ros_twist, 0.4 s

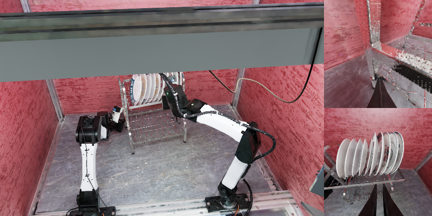R 350 -82 392, 96 5 -27, 6 -100 4, 14. L 569 165 77, 73 -63 -27, -65 -76 2, 0. Camera -629 64 1076, 79 -8 -61, -11 -99 0

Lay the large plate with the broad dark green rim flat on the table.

right_twist: {linear: {x: 0.030, y: 0.089, z: 0.052}, angular: {x: 0.01, y: -0.08, z: -0.16}}
right_gripper: {position: 0.015}
left_twist: {linear: {x: 0.000, y: 0.000, z: 0.000}, angular: {x: 0.00, y: 0.00, z: 0.00}}
left_gripper: {position: 0.000}
